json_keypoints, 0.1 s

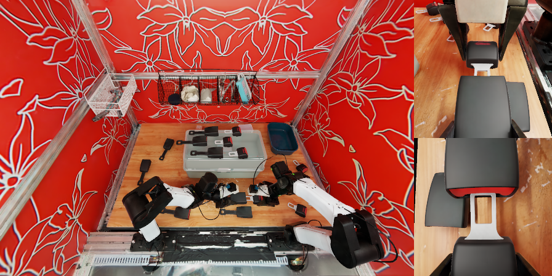R 172 -185 70, 0 49 -87, 100 0 0, 53. L 170 -65 82, 0 -90 -43, -100 -1 1, 49. Camera -129 66 887, 65 0 -76, 0 -100 0
{"right": {"points": [172.2, -243.5, 174.6, 135.5, -184.6, 70.1, 208.4, -184.5, 70.0]}, "left": {"points": [170.0, 42.7, 133.9, 136.2, -65.8, 82.3, 204.7, -65.1, 81.5]}}

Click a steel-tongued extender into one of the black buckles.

{"right": {"points": [172.1, -235.8, 175.5, 156.0, -176.7, 71.1, 187.7, -176.7, 71.0]}, "left": {"points": [170.0, 42.7, 133.9, 157.8, -65.6, 82.1, 183.2, -65.3, 81.8]}}
